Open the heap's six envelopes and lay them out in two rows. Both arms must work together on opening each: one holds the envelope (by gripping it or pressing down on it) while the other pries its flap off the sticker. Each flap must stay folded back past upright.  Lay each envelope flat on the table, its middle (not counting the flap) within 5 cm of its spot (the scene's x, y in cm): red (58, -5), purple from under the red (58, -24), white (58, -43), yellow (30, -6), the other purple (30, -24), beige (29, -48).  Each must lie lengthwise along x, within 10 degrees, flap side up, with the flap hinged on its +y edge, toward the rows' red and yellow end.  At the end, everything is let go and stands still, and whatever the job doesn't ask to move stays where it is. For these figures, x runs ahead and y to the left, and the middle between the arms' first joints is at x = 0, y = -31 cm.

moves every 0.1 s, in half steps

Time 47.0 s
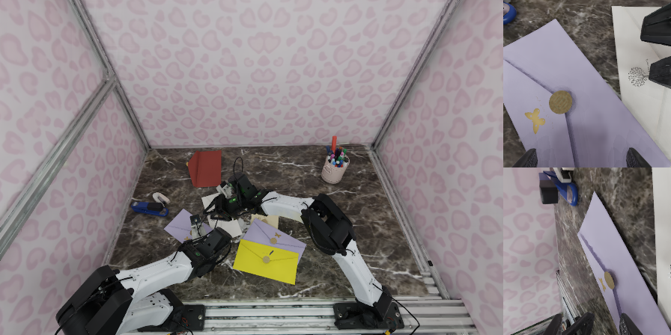C551 R457705360410543494543590510041 L450716341472567569594505533068

R473542458499494498500 L470510427511466524500
R471544459500494500500 L483510423510472527500
R473544458499494498500 L483498437514472522500
R482534469 L479484464518476512500
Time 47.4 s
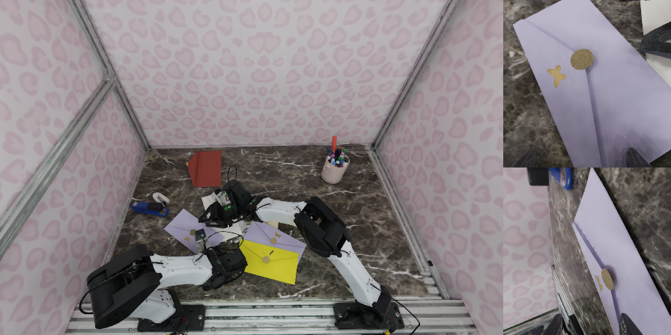C551 R453710355410543490542590512041 L451720330458564565589516542068

R489534483 L472490482517480508500
R494534494 L474498493515488505500
R493538497 L479506497512494507500
R494540494 L482508497509496506500
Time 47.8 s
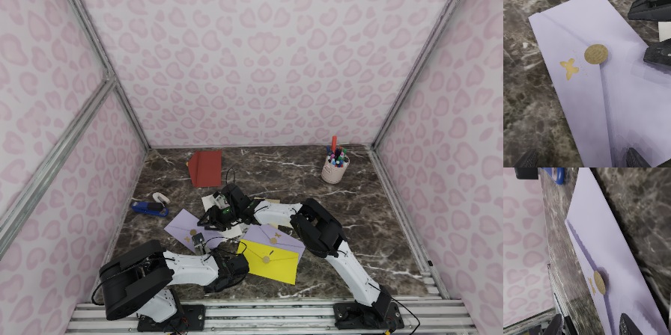C551 R451715353411543488542590512041 L449722328453561564586514550068

R494532494 L483508499507498507500
R491526494 L483510496504500507500
R491524494 L484516494502500506500
R491524494 L485520491
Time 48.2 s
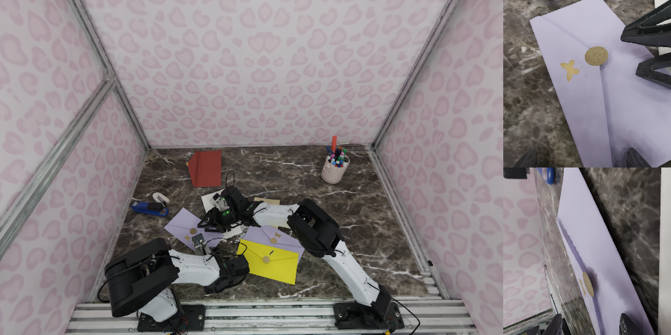C551 R451718353410543488541590513041 L449722329452557567586512550068

R494524494 L485522488497500507500
R496524493 L485522484493500504500
R497524492497504495500 L485520481491500504500
R497524492497504495500 L484520479488498503500
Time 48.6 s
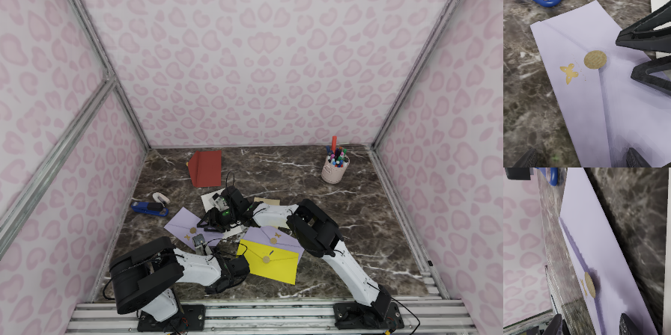C551 R450718354410541489540591514041 L449722330452554569585511551068

R499524491496504493500 L484520479488500503500
R499524491496504493500 L484520479488500503500
R499524491496504493500 L484520479488500503500
R499524491496504493500 L484518479486500504500
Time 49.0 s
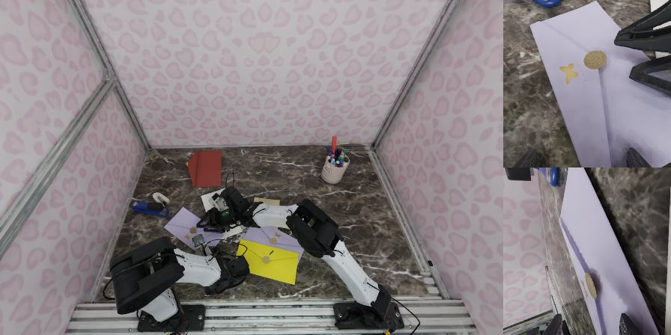C551 R450718353410541489540591514041 L449722330452554569586510551068

R502522492496502493500 L484518479486500504500
R505522492496500493500 L484518479486500504500
R505522492496500493500 L484518479486500504500
R506520494496500493500 L484518479486500504500
R506520494496500493500 L484518479486500504500
R507520493496500493500 L484518479486500504500
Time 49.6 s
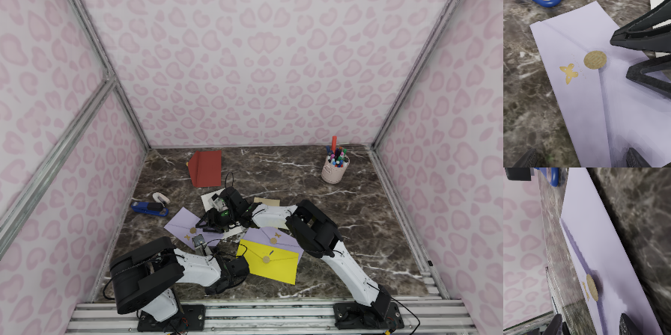C551 R449718353410541489540591513041 L449722330452554570586510551068

R507520493497500495500 L484518479486500504500
R506518494 L484518479486500504500
R506518494 L484518479486500504500
R506516494 L484518479486500504500
R506516494 L486518478486500504500
R506516494 L486518478486500504500
R506516494 L484518479486500504500
R506516494 L484518479486498504500
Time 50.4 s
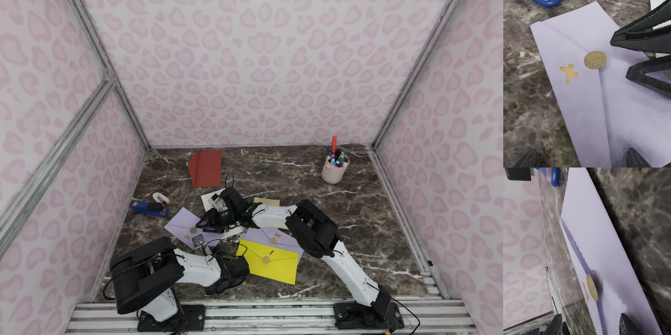C551 R449718353409541489540591514041 L449722330452554570586510551068

R506516494 L484518479486498504500
R506516494 L484518479486500504500
R506516494 L484518479484500505500
R506516494 L484518479484500505500
R506516494 L484518479484500505500
R492502503 L487514480486500504500
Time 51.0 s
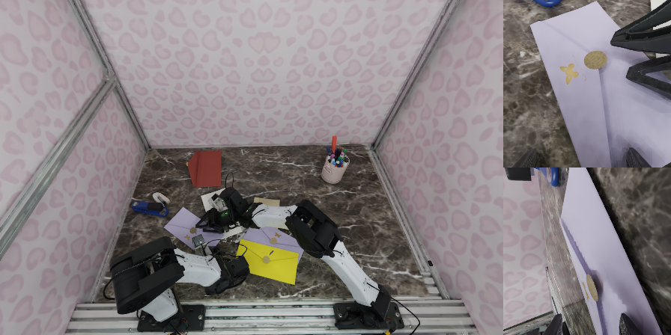C551 R449718353409541489540591514041 L449722330452554570585510551068

R480490510497498495500 L488508482488500503500
R465492508497498495500 L488508482488500503500
R459496503 L486510483488500503500
R458496498 L486510483487500506500
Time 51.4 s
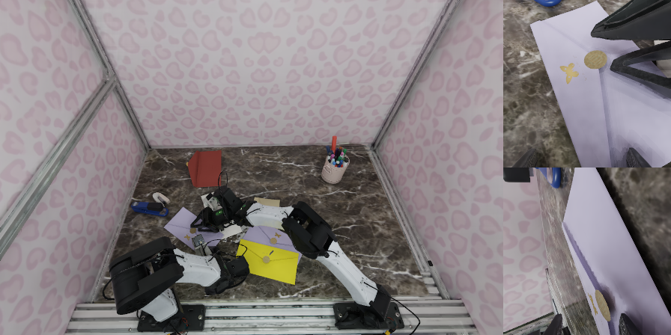C551 R443718353410543488541590513041 L449722330452554569585510551068

R458494498 L486510483489500505500
R460492500 L489510483489500505500
R462488501 L486510483489500505500
R465484501 L486508483489500505500
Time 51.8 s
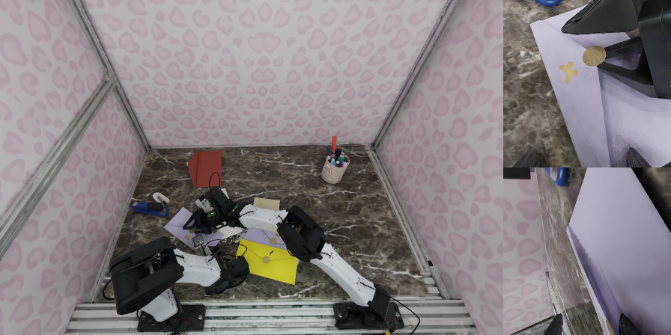C551 R437718352411543487542590513040 L449722330452554569585509551068

R465480501 L487508484489500505500
R461476499 L487508484489500505500
R460470497 L489508486489500505500
R473470498 L487508487490500506500
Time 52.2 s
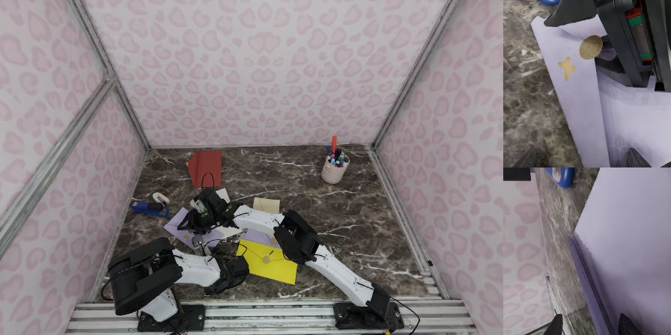C551 R431719352412545487544589512040 L449722330452555569585510551068

R479464497 L490508488492500505500
R482460497 L490508488492500505500
R479456497502500506500 L490508488492500505500
R479456497501498509500 L491508489492500505500
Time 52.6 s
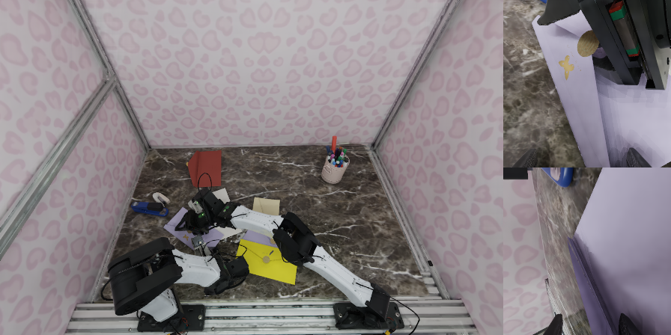C551 R430719351413547488546588511040 L449722330452555568585510551068

R481450496502498511500 L489508490492500505500
R483446496502498511500 L491508489492500505500
R482442495503498512500 L492508491492500505500
R481438493503498512500 L492508491492500505500
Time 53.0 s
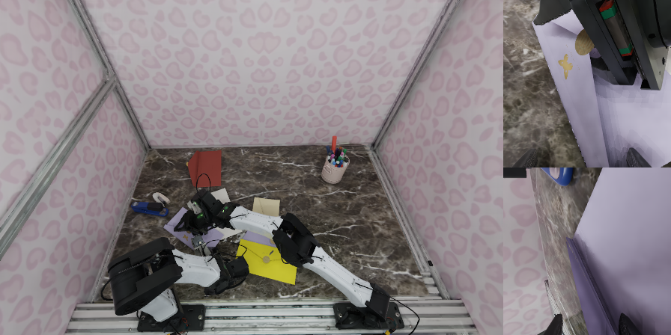C551 R429719350413548489547588510040 L449722330452555568585510552068

R480436491503496512500 L492508491492500505500
R483436492503496512500 L492508491492500505500
R482436495504496514500 L492508491492500505500
R485436503505496516500 L492508491492500505500
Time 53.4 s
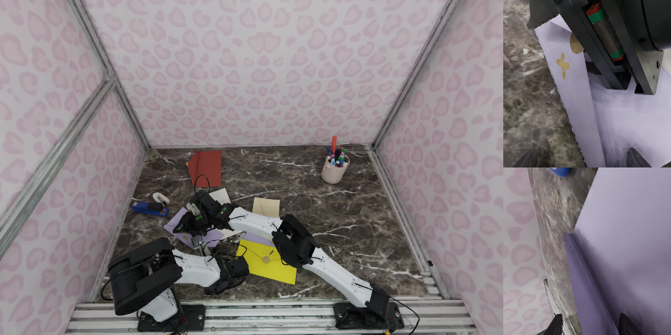C551 R429719349414549488548587510040 L449722330452555568585510552068

R486436504505496516500 L492508491492500505500
R486436504505496516500 L492508491492500505500
R486436504505496516500 L492508491492500505500
R486436504505496516500 L492508491492500505500
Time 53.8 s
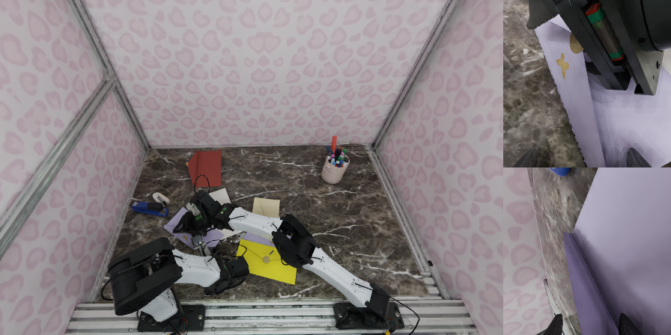C551 R429719348414549488548587510040 L449722330452555568585510552068

R487438506505496516500 L492508491492500505500
R487440509505498516500 L492508491492500505500
R489444512507500515500 L492508491492500505500
R491450513506500513500 L492508491492500505500
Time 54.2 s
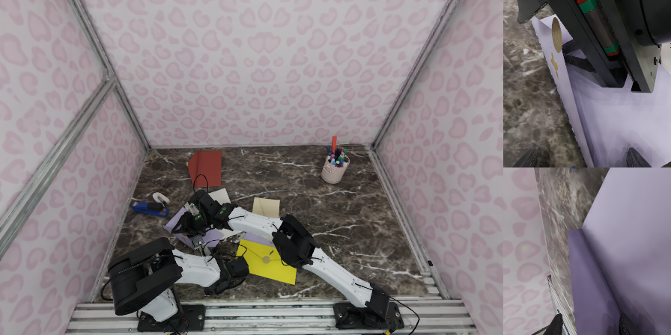C551 R428717348413548487547588510040 L449722330452555568585510552068

R494456513506500510500 L492508491492500505500
R496460512505500508500 L492508491492500505500
R496464512504502507500 L492508491492500505500
R499472510503502505500 L492508491492500505500
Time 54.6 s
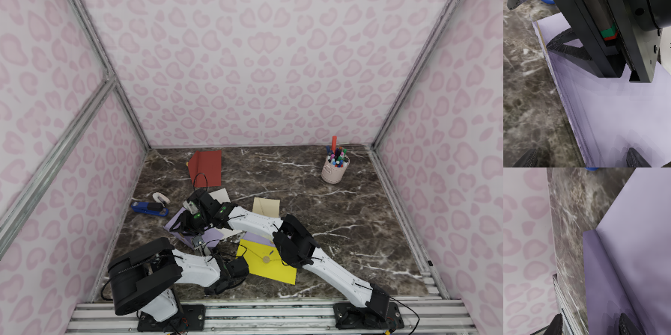C551 R427714348412545487544589511040 L449722330452555568585510552068

R500480507 L492508491492500505500
R500490504 L492508491492500505500
L492508491492500505500
R503512501 L492508491492500505500
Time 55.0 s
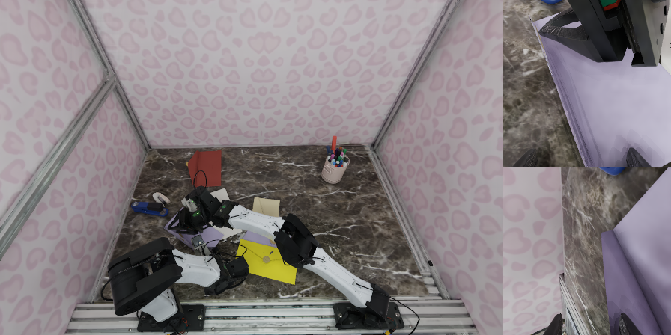C551 R426710348411543487541590513040 L449722330452555568585510552068

R503514501 L492508491492500505500
R503512501 L492508491492500505500
R503512501 L492508491492500505500
R503512501 L492508491492500505500
R503512501 L492508491492500505500
R503512501 L492508491492500505500
R503512501 L492508491492500505500
R526498514 L492490491491494504500
R549486528 L491472489489488502500
R573480536501500497500 L483470499489478498493
R582462542504500500500 L476470515493470493493
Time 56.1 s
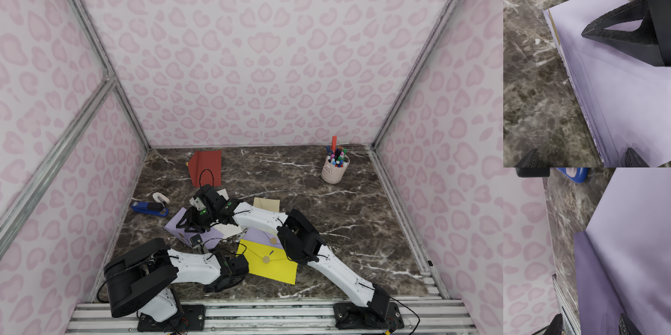C551 R435712352413548488547588508040 L447722326448562558581516556064

R569456534508496505500 L477470531502468492500
R566452517510494505500 L485472543509470492482
R570460502509492503500 L489474550513470491482
R567468493506492501500 L492474555516474492490
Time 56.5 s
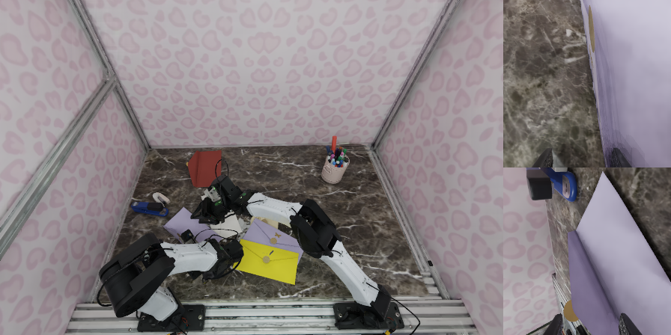C551 R448707357414549491549587508040 L441722327441569541570518569045

R567460490507492503500 L500472552517472494460
R568454492507492503500 L507472548518470495460
R568458492507492500500 L509472544518472495477
R567448493507494500500 L505472542522480498500
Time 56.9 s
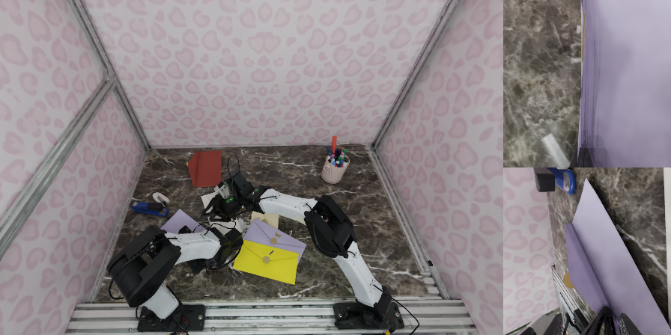C551 R457702357414550491549586509040 L442722328439573531561519577001

R568446487506494498500 L502472537524488501500
R562454482502492496500 L502474537524494504500
R540470484501492497500 L504474540525496503500
R522492486499492498500 L507474543525498503499
